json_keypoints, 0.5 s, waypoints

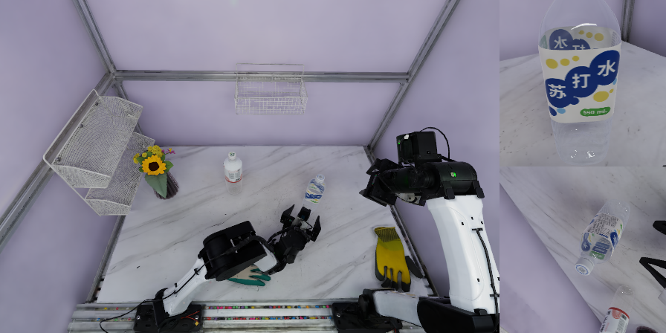R 278 -277 332, 54 12 -83, -79 42 -45, 57. L 317 -151 86, 87 -48 -10, -48 -87 -1, 93. Camera -114 67 882, 64 -2 -77, -1 -100 1
{"right": {"points": [213.0, -291.3, 431.9, 308.7, -292.9, 349.8, 247.8, -260.6, 314.6]}, "left": {"points": [212.7, -93.3, 98.6, 289.8, -200.5, 85.6, 344.7, -101.4, 87.2]}}

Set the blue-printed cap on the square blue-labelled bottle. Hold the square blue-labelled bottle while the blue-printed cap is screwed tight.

{"right": {"points": [213.1, -291.4, 431.9, 309.2, -292.9, 350.1, 247.8, -260.5, 314.6]}, "left": {"points": [211.0, -92.8, 101.5, 288.4, -200.1, 89.9, 343.2, -100.3, 90.6]}}
